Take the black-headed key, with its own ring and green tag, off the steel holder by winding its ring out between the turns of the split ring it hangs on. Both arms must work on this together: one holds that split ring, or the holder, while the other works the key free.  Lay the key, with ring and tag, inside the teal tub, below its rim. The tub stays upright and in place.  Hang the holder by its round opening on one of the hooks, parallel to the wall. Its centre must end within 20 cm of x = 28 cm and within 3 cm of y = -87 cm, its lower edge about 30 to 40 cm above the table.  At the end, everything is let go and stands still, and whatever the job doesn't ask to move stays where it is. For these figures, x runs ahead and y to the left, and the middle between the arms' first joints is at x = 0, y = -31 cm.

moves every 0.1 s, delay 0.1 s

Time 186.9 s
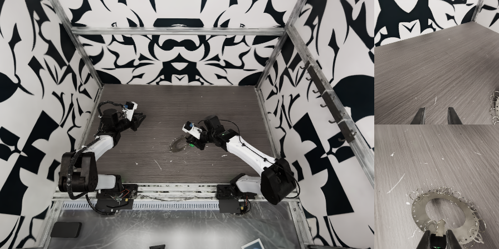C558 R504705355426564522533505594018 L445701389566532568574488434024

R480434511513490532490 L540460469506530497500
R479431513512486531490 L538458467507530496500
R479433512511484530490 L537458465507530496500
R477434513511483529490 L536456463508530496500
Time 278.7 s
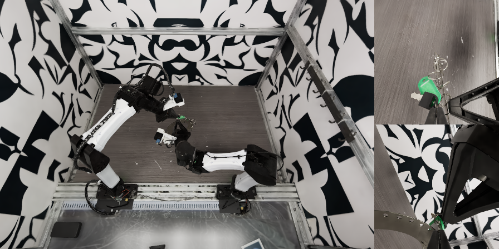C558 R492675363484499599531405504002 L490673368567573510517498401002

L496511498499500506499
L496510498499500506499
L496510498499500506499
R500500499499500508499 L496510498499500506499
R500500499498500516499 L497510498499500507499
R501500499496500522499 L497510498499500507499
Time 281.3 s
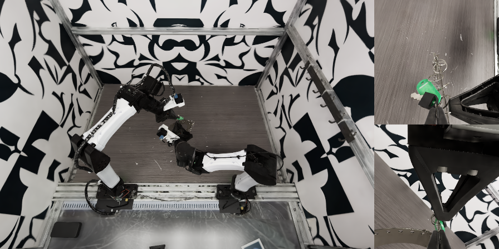C558 R492675362484499599566425510002 L489673367566575509517497401002

R504499500501501493499 L498508501500500509499
R504500499501500493499 L497510501500500509499
R503501498501500493499 L496511501500500509499
R502501497500499493499 L495512501501500509499
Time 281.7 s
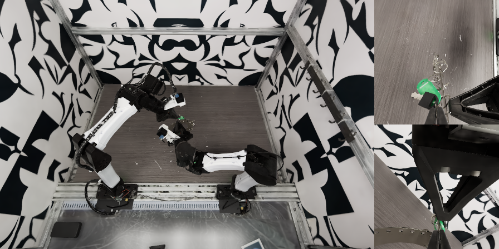C558 R493674362486498599564424508002 L490672367565575508516497401002

R503501496500499493499 L495512501501500509499
R503502497500499493499 L494513502501499509499
R502503498500499494499 L494514502500499509499
R501504498500499494499 L493515502500499509499
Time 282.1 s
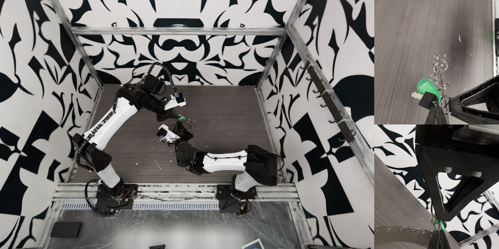C558 R493674362486498599562422507002 L491672366566575508515497401002

R501504498500499495499 L493515503500499509499
R501504498500499496499 L493515503500499509499
R501503499499499497499 L493515503500499509499
R501502499 L493514504501499509499
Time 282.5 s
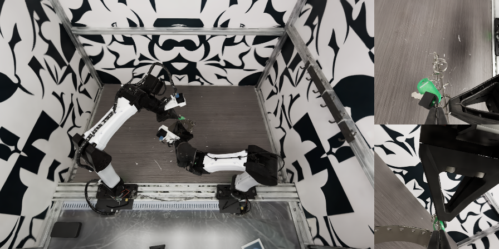C558 R493674361485498599560421507002 L491672366565575508515497401002

R501502500 L493514504501499509499
R501502500 L493514505501498509499
R500502500 L493514505501498509499
R500502501 L492514505501498509499
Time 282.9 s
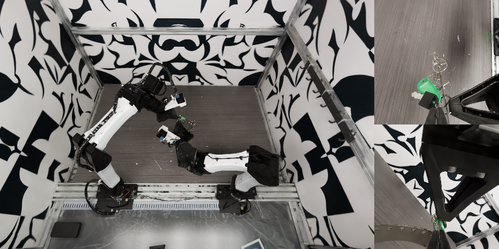C558 R493674361485498599559420508002 L491672366565575507515497401002

R500502501 L492514505501498509499
R500502501 L492513505501498509499
R500501500501500493499 L492513505501498509499
R501500500502500487499 L492513505501498509499
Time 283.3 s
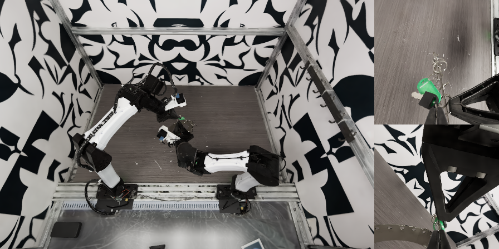C558 R493674361485499599559419508002 L491672366565575507515496401002

R501500500504500481499 L492513505501498509499
R502499500504500478499 L492513505501498509499
R502498500505500477499 L492512505501498508499
R502497500505500477499 L492512505502498508499
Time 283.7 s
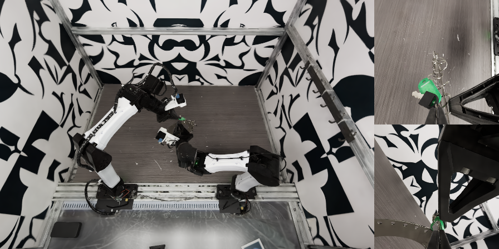C558 R493675361484499599546411507002 L491672366565575507515496401002

R502497500504500483499 L492512506502498509499
R501497500503501489499 L492513506502498509499
R501497501502501494499 L492513506502498509499
R501496501501501497499 L492513506502498509499
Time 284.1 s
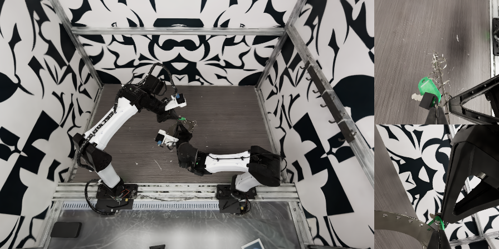C558 R493675361483499599532405504002 L491672365565575506514496401002

R501496501 L492512506502498509499
R501496501 L492512506502498509499
R501497501 L492512506502498509499
R501497501 L492513506502498509499
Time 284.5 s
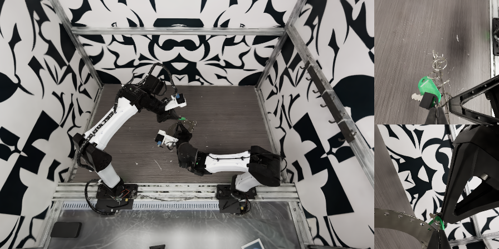C558 R493675361483499599529404504002 L491672365565575506514496401002

R501497501 L492512506502498509499
R501497501 L492512506502498509499
R501497501 L492512506502498509499
R501497501 L492513506502498509499
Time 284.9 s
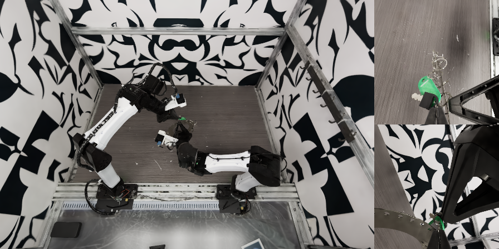C558 R493675361483499599528404504001 L491672365565575506514496401002

R501496499500500503499 L492513506502498509499
R502496497500500505499 L492513506502498509499
R503495496499500507499 L492512506502498509499
R504494495499500509499 L492512506502498509499
R505494493499500511499 L492513506502498509499
R505494493499501512499 L491513507502497509499
R504495494499501511499 L490514508502497509499
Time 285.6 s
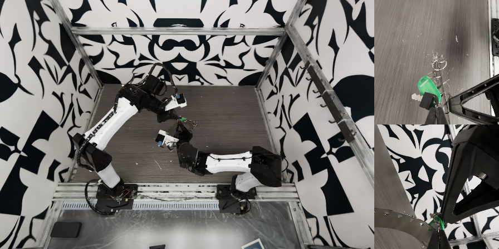C558 R494674360483499599531405504002 L492672365566575506513496401002

R504495495499500509499 L490514509502497509499
R503495495500500508499 L489514509502497510499
R503495496500500507499 L489514510503496510499
R503496496500500507499 L489515510503496510499
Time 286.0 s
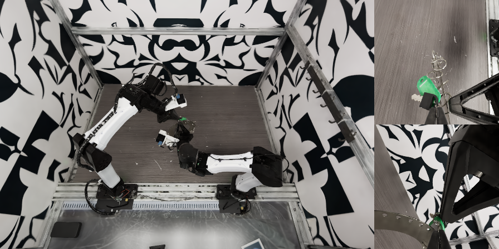C558 R494674360483499599533406505002 L492672364566575505513495401002

R503496496500501507499 L489515510503496510499
R503496496500501507499 L489515510503496510499
R503496496500501507499 L489515510503496510499
R503496496500500507499 L489515511503496510499
R503496497500500507499 L489515511503496510499
R503496497500500507499 L489515511503496510499
R503496497500500506499 L489515511503496510499
R502496497502500498499 L489515511503496510499
R502496497503500490499 L489515511503496510499
R501496498504500483499 L489515511503496510499
R501496498505500479499 L489515511503496510499
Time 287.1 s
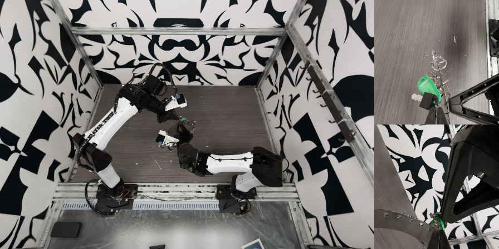C558 R494674360483499599529404504002 L492672364567574505513495401002

R500496499506500476499 L488515510503496510499
R500496499506499474499 L488516511503496510499
R499496499506499473499 L488516510503496511499
R499496500506499473499 L488516510503496511499
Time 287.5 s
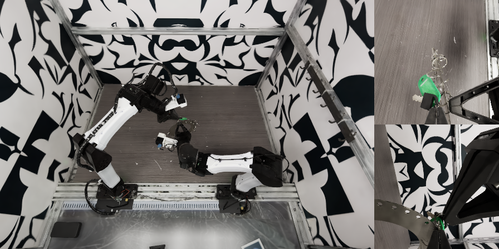C558 R494674360484499599505400500001 L492671364567574505513495401002

R499496500505499481499 L488516510502496511499
R499496499504498488499 L487516510502496511499
R499496499502498495499 L487516510502496511499
R498496499502498498499 L487517510502496511499
